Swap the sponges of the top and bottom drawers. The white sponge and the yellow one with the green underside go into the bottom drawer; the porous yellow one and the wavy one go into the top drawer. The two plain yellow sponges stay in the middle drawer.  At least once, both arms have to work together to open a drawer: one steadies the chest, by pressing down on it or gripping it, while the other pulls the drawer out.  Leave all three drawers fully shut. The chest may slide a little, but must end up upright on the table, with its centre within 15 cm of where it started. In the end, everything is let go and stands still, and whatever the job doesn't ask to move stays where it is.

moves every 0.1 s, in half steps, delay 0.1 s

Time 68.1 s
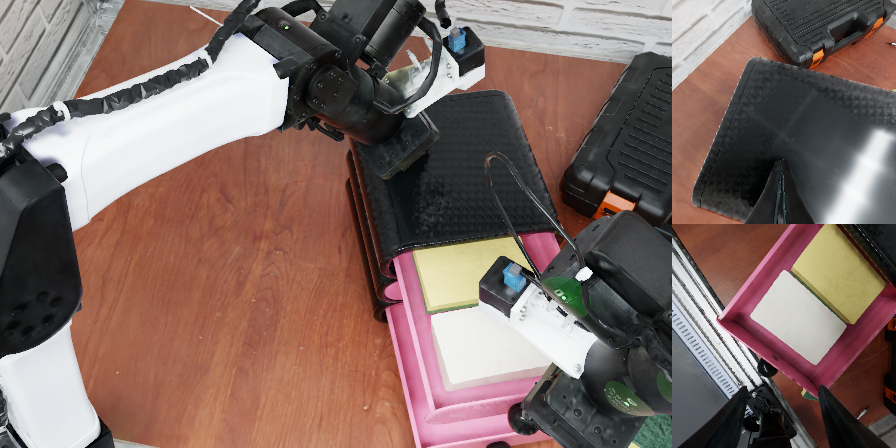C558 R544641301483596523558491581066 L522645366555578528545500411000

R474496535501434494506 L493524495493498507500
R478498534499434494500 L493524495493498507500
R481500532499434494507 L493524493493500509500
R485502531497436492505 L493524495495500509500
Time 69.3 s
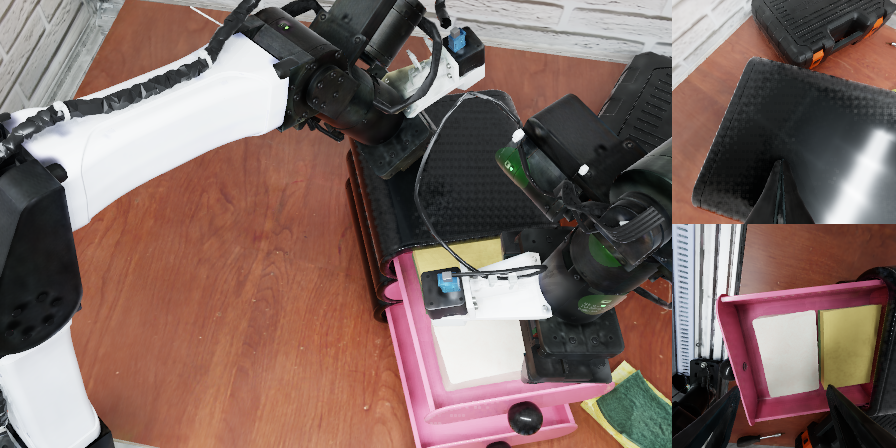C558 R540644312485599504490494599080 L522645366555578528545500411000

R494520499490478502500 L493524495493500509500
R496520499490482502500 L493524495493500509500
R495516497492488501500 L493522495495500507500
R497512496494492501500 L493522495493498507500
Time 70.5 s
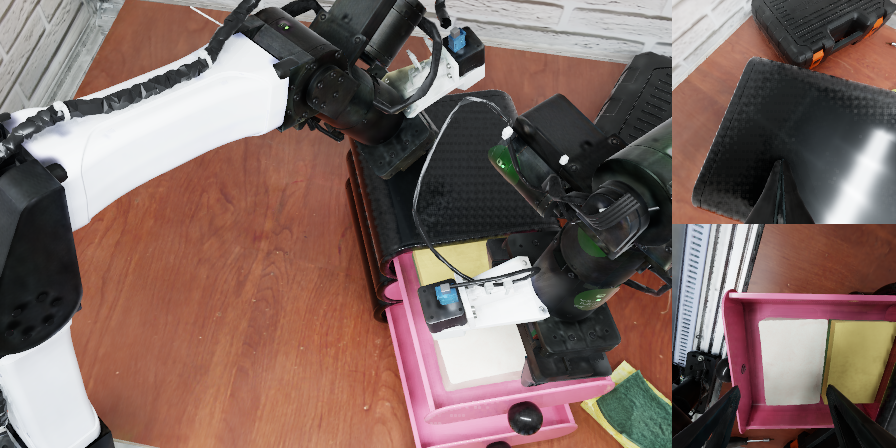C558 R539647312484599498480499598080 L522645366555578528545500411000

L493522495495500507500
L493524495493498507500
L493524495493498509500
R488504514 L493524495493500509500
R476508526498500500500 L493524495495500507500
R476522524 L493522495495500507500
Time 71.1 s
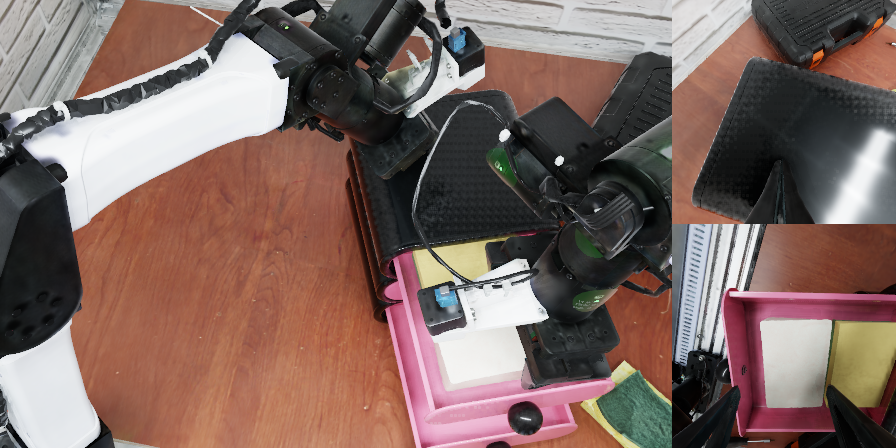C558 R538649313486599495480502598080 L522645366555578528545500411000

R479526520 L493524495493500507500
R487514508 L493524495493498507500
R492506503 L493522493493498507500
R494498503 L493524493493500509500
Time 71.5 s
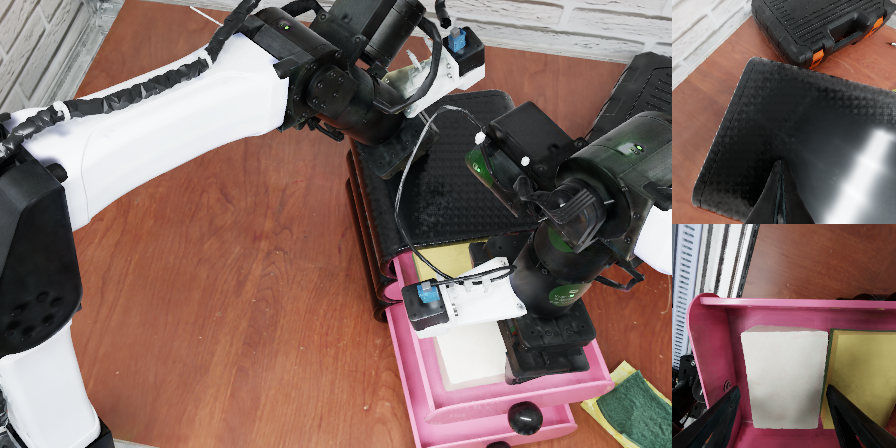C558 R537652315485599495480502598080 L522645366555578528545500411000

R494496503 L493522495495500507500
R496496501 L493522495495500507500
R498496500 L493524495493500509500
R498504500 L493524493493500509500
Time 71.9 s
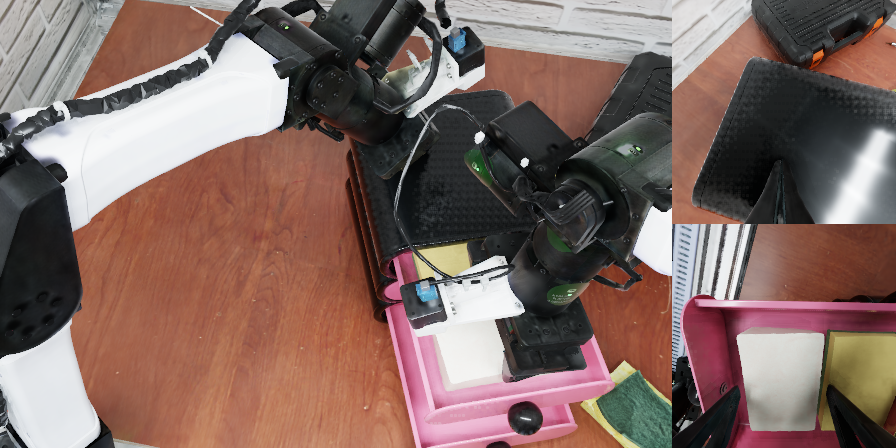C558 R536652315485599496480501598080 L522645366555578528545500411000

R500514500 L493522495493498507500
R500522498 L493524495493498507500
R498522500 L493522493493500507500
R496520503 L493524495495500509500
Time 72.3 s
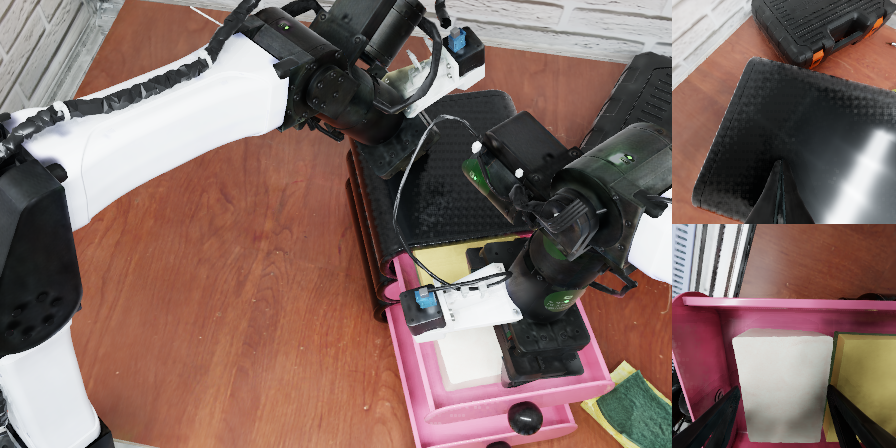C558 R537656314486599495480502598080 L522645366555578528545500411000

R495518505 L493522495495500509500
R497510505 L493524495493500507500
R495500505 L493522495493498507500
R496498503 L493522495493498507500
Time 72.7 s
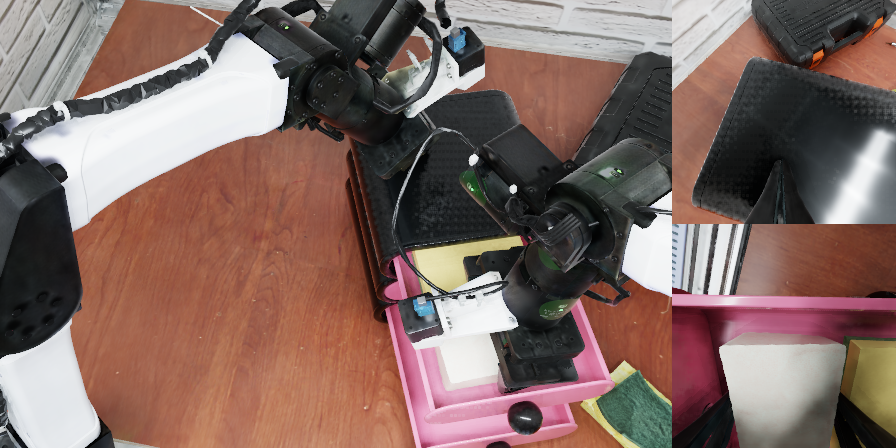C558 R537659315485599496480501598080 L522645366555578528545500411000

L493522493495500507500
L493524493493500509500
L493524495493500507500
R500498500500500500460 L493524495493500507500
